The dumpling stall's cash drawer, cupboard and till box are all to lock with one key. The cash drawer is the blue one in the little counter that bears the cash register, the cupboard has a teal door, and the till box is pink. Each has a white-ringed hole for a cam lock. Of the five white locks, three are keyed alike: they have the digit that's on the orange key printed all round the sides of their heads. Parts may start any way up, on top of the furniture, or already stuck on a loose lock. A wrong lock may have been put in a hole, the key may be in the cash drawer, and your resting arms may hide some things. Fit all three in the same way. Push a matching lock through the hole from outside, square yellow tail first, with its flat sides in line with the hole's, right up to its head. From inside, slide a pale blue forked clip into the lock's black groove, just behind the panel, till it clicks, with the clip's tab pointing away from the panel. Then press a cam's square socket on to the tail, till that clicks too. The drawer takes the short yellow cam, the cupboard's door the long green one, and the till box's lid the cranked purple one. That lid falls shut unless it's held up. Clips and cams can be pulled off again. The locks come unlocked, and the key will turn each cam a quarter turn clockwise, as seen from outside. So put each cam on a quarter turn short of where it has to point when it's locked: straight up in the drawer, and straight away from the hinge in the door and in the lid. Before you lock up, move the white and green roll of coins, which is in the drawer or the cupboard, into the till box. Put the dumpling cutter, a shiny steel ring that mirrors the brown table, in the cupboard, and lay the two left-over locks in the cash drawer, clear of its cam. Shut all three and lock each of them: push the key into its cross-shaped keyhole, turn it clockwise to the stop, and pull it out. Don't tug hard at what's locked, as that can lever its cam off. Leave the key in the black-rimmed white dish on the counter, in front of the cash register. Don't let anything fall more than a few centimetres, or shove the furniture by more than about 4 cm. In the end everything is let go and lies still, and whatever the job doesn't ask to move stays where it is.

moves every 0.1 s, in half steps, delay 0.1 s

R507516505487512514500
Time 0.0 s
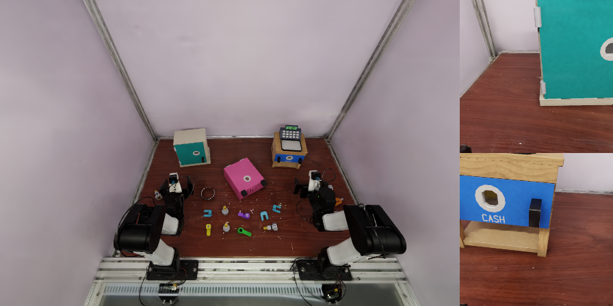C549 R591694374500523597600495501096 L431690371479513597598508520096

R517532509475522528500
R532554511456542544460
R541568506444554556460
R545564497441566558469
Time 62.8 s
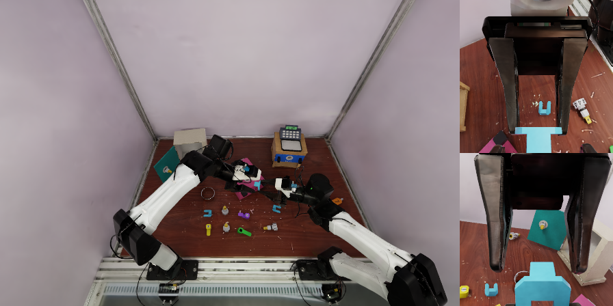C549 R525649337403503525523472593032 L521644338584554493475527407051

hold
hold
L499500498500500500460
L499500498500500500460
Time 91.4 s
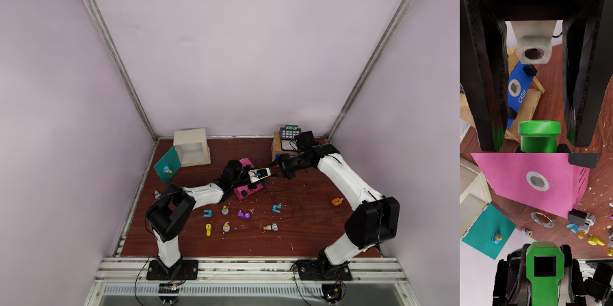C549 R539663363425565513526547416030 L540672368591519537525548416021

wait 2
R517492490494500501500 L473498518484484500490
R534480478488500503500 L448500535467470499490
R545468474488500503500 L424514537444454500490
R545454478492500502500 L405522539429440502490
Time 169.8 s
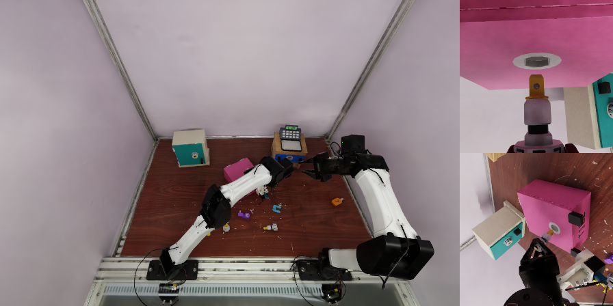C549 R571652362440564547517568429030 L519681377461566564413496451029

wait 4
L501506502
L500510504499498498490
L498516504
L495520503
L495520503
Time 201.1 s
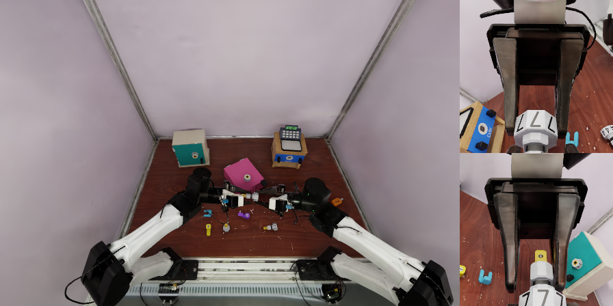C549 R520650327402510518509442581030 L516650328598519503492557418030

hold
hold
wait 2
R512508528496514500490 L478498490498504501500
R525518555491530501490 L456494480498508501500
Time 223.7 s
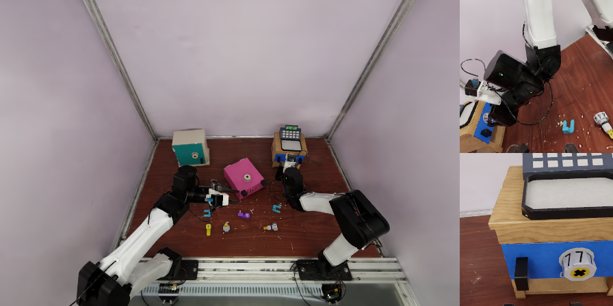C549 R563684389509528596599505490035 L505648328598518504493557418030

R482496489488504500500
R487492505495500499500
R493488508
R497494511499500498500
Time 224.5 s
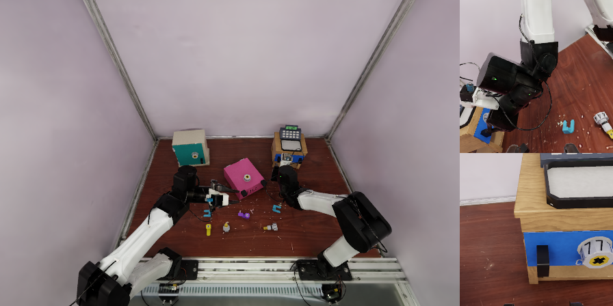C549 R560686389508533594599503490035 L505648328598518504493557418030

R506516515497498495500
R505514513
R500506512
R499500510
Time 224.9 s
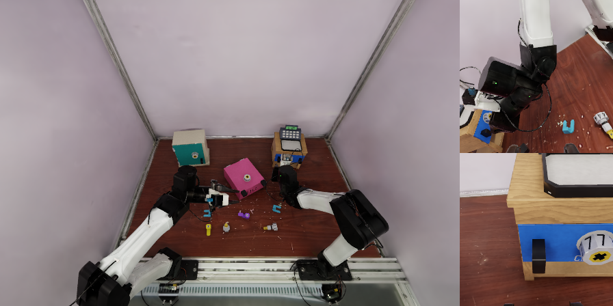C549 R561688390508536593600501491035 L505648328598518504493557418030

R499494510
R499494510
R501494509
R501494509
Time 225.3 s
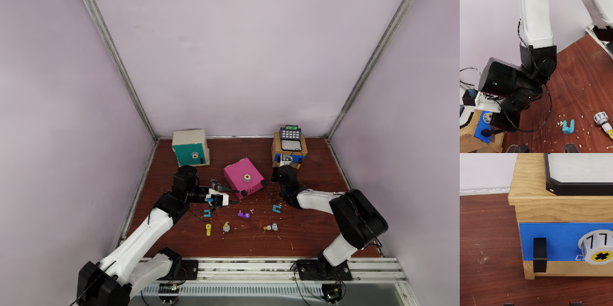C549 R561689390508536593600501491035 L505648328598518504493557418030

R501494509
R500494507
R498496504
hold
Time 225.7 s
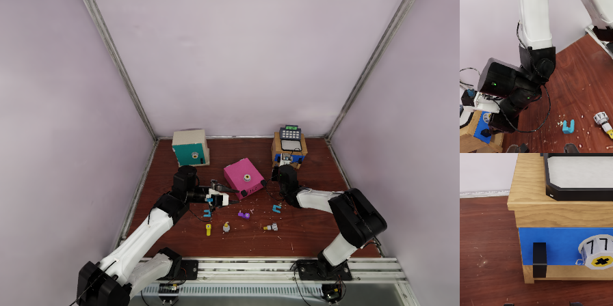C549 R561688391508535593600501491035 L505648328598518504493557418030

hold
hold
R499502514
R498504529504498500500
R500510539
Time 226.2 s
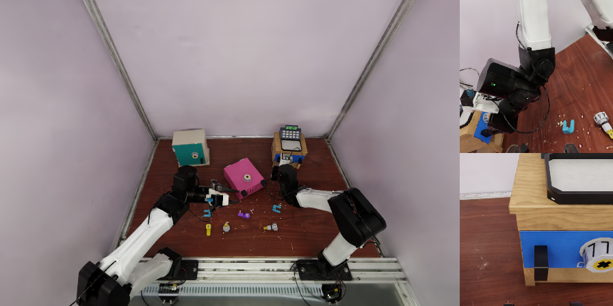C549 R561688393508534594600501491035 L505648328598518504493557418030

R502512536
R500508528
R500502523
R499502519
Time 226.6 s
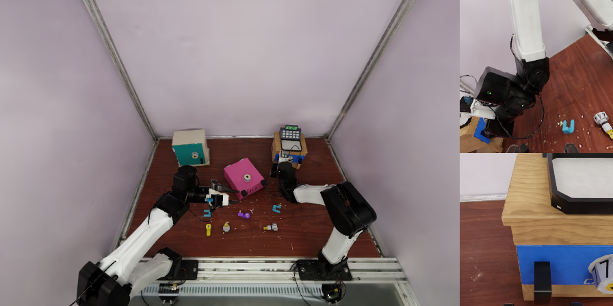C549 R561691398508533594600501491035 L505648328598518504493557418030

R501506518
R501508513
R503508512
R504506514499500498500
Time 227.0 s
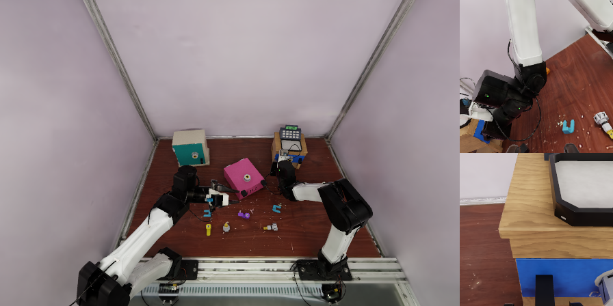C549 R561692401508533594600501492035 L505648328598518504493557418030

R504506514
R502504511
R502506503
R502506499
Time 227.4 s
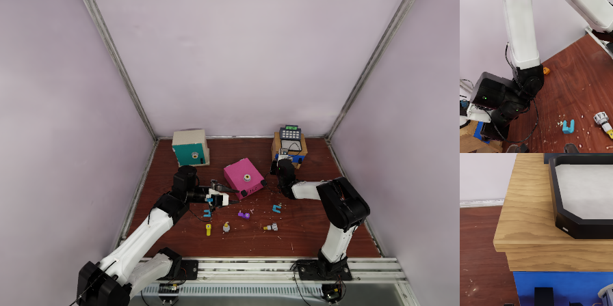C549 R562692403508533594600500491035 L505648328598518504493557418030

R502506499
R502506499
R502506499
R500504500
R499504498
hold
R499502498498502501466
R499502498498502501466
R500502500500502500487
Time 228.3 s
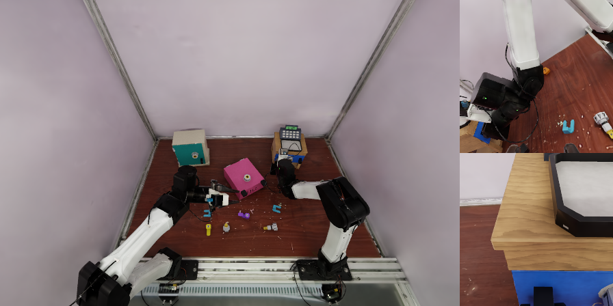C549 R562692403508533594600500491012 L505648328598518504493557418030

R500502500500500500489
R502502499500500500489
R500502500500500500489
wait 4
R499508470496504500490
R500514440493506500490
R505518432493508500490
R506518418490508499490
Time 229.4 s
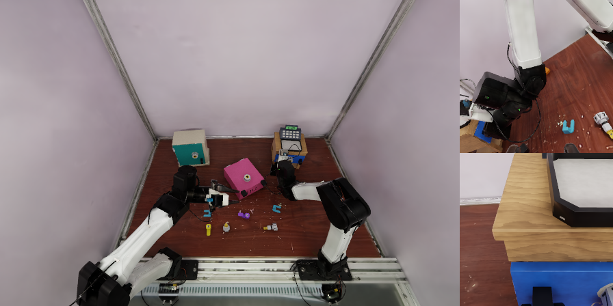C549 R562692398509533594600500491012 L505648328598518504493557418030

R507518417490508499490
R507518408490508499490
R508518403490508499490
R508518407490508499490
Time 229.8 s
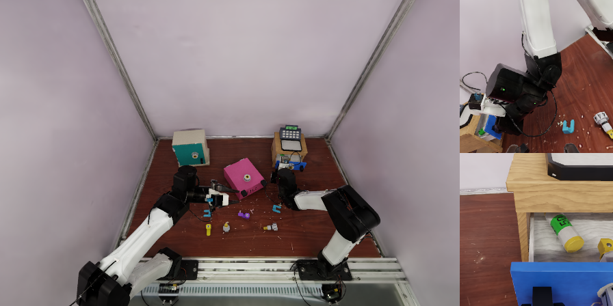C549 R561692387509533594600500491012 L505648328598518504493557418030

R511518415490508499490
R513518430490508499490
R510518441492506498490
R509518448492504498490
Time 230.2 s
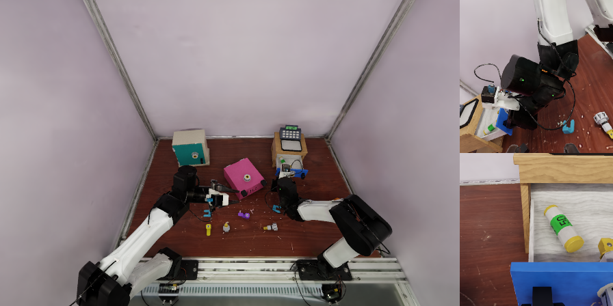C549 R560692378509533594600500490012 L505648328598518504493557418030

R508518454492504498490
R507510475495502499490
R503502498496500500490
hold
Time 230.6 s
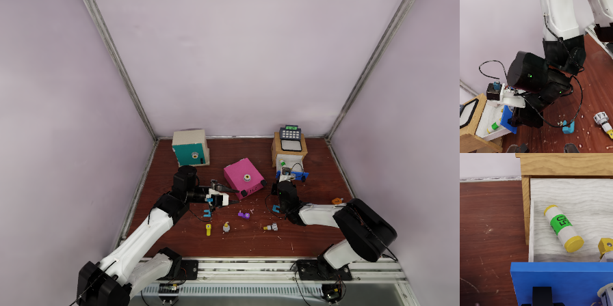C549 R559692375509533594600500490012 L505648328598518504493557418030

hold
hold
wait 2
R501500497497500499517
R501500497497500499517
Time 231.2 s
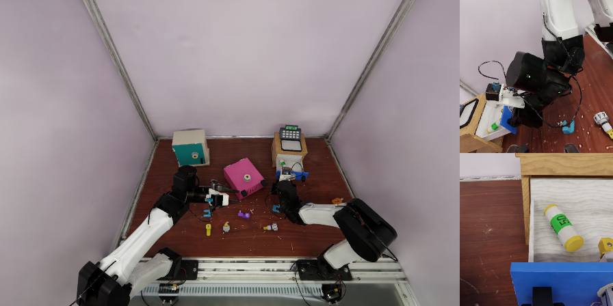C549 R559692375509534594600500490013 L505648328598518504493557418030

R502500496500500500514
R502490499
R501486502506502503500
R501486502506502503500
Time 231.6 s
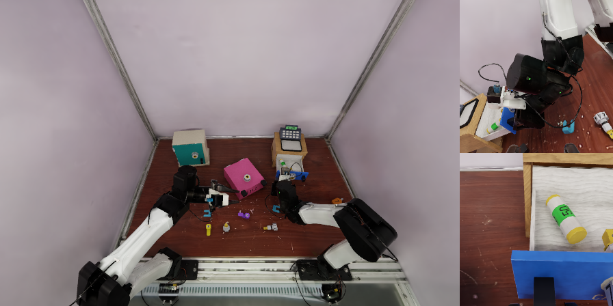C549 R559694375508537593600498492028 L505648328598518504493557418030

R508496477503506501500
R513504458499508498500
R517510453496508498500
R514512453494508494500
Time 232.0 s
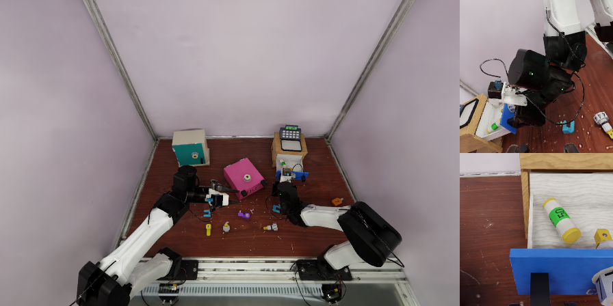C549 R559692371509535593600501491028 L505648328598518504493557418030

R513512455493506492500
R511512463493506492500
R510510469494504494500
R507508475497502495500
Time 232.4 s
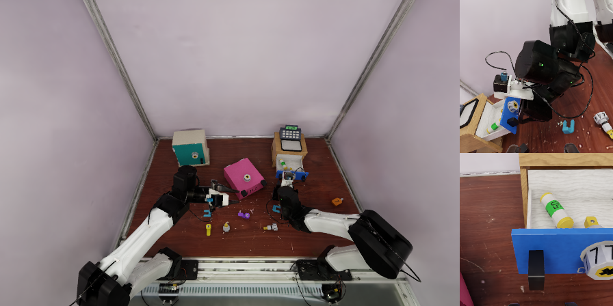C549 R559690367509535593599501490028 L505648328598518504493557418030

R501504490500500496500
R498498508501498497500
R499500510
R496500509
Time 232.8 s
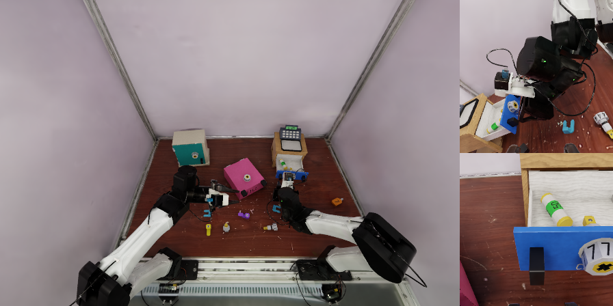C549 R559690366508535593600502490028 L505648328598518504493557418030

R495500507
R495500507
R495502507
R495502507
R497502506
R499502503
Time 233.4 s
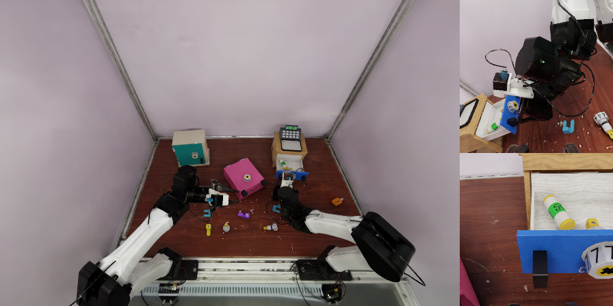C549 R558689366508534594600501491028 L505648328598518504493557418030

hold
hold
hold
R503514489485494483500
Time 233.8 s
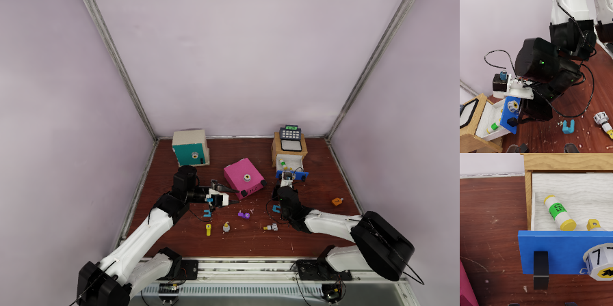C549 R558689367508534594600501491028 L505648328598518504493557418030

R506528478472488468500
R508548465453474447500
R510564453437464432500
R509560444431454429500
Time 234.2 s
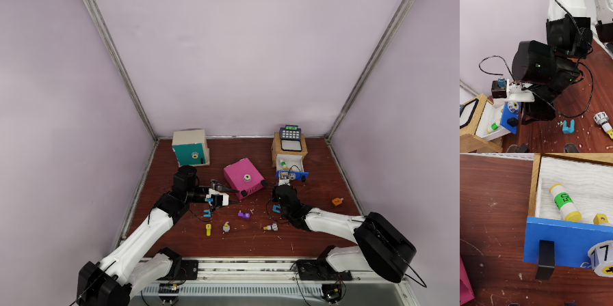C549 R558693365507547588598482502028 L505648328598518504493557418030

R507554436426446429500
R504544428424440438500
R501536423423436443500
R501528414421432451516
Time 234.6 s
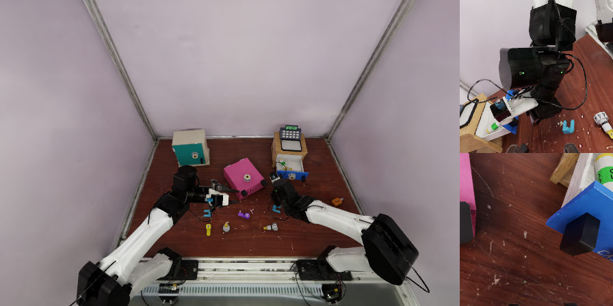C549 R557696361504567574587461531028 L505648328598518504493557418030

R501526407418430458516
R503528399413428465509
R503528390410428469500
R503518390411430478500
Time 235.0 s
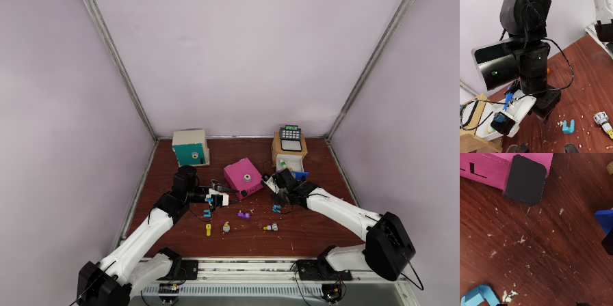C549 R554695353497589545561466572044 L505648328598518504493557418030

R501508391415434485500
R503504410426448492500
R504502424438458497500
R502516448455472498500
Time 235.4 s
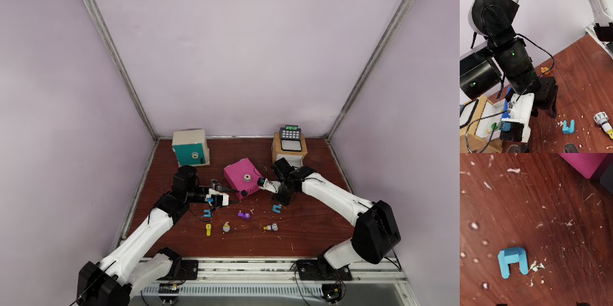C549 R552693348493598516538488592044 L505648328598518504493557418030

R500526465469484499500
R500538472478492499500
R501540478485496497500
R503532477487498498500
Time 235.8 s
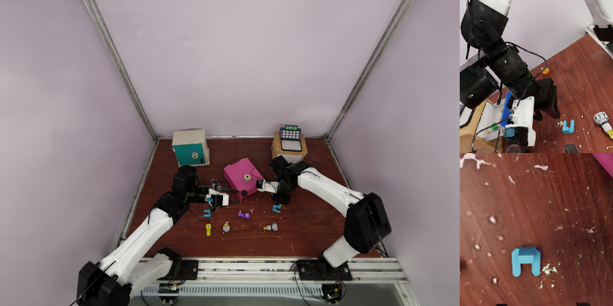C549 R551696348491599509532494595044 L505648328598518504493557418030

R505526474487498498500
R508520470486498496500
R510518469486500496500
R510518466484500496500
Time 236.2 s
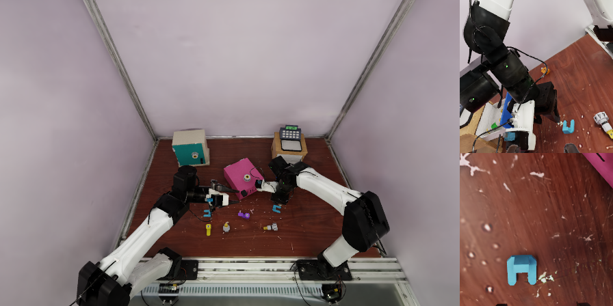C549 R550698349491599510532493595044 L505648328598518504493557418030

R510518466484500496500
R510514469486500496500
R510510473489500497500
R506504483492500498500
